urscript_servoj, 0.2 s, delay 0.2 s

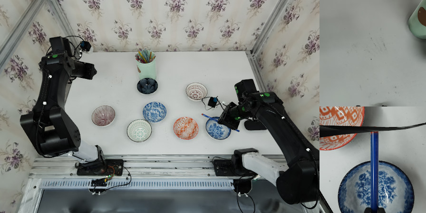R joints 6 59 47 -66 -17 -51, 174 -230 119, 17 32 -93, 87 -49 -1, 5. L joints 14 84 79 -50 18 23, 375 344 223, 61 -16 -78, -26 -97 0, 18. Camera -179 29 818, 52 1 -85, 0 -100 -1
servoj([0.1086, 1.0301, 0.8171, -1.1539, -0.2959, -0.8971]) # right
rq_move(241) # right
servoj([0.2391, 1.4703, 1.3733, -0.8654, 0.3176, 0.4068]) # left
rq_move(204) # left

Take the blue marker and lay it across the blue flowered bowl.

servoj([0.1069, 1.0161, 0.7934, -1.1555, -0.2731, -0.8851]) # right
rq_move(255) # right
rq_move(205) # left
